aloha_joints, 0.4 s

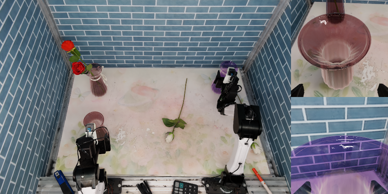R joints -5 122 65 57 4 0, 582 -375 165, 99 -17 0, -17 -99 0, 74. L joints 6 14 33 -51 2 1, 181 322 192, 85 6 -52, 8 -100 0, 93. Camera -224 94 1158, 54 0 -84, 0 -100 0
[0.107, 0.236, 0.579, -0.893, 0.030, 0.010, 1.00, -0.094, 2.133, 1.133, 1.000, 0.072, -0.009, 0.80]

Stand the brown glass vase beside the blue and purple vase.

[0.107, 0.236, 0.579, -0.893, 0.030, 0.010, 1.00, -0.100, 2.137, 1.143, 0.994, 0.065, -0.008, 0.56]
